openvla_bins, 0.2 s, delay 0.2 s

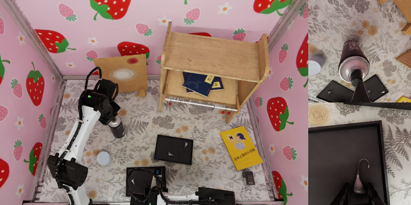R 12 413 989, 4 6 100, 100 5 -4, 32. L -193 62 952, 6 29 96, 68 -72 17, 0. Camera 1085, 0 -47 -88

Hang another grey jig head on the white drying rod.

127 121 119 128 126 127 0 128 128 128 128 128 128 0
